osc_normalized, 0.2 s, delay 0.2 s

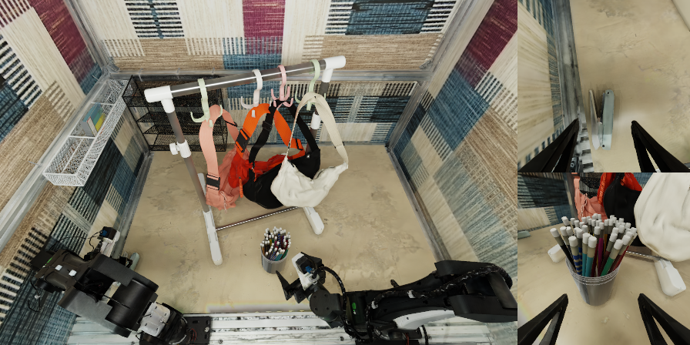R 149 -41 105, 81 51 -29, 54 -84 5, 92. L 183 503 81, 52 -11 -84, -18 -98 2, 70. Camera -110 55 881, 62 0 -78, -2 -100 -1

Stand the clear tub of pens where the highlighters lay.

[0.057, 0.045, -0.016, -0.002, -0.003, -0.004, -1.00, 0.034, 0.001, -0.062, 0.012, 0.019, 0.002, -0.48]
